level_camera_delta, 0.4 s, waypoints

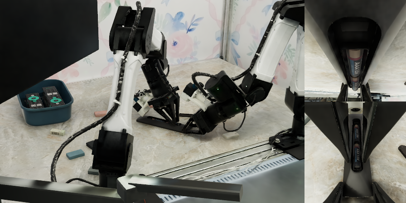R 121 622 1230, -70 61 37, 47 0 88, 43. L 75 608 1252, 41 89 -20, 47 -1 89, 15. Camera 639, 1 40 92, 100 -1 0

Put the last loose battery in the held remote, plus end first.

R500500500500500500489 L500489503504500501499
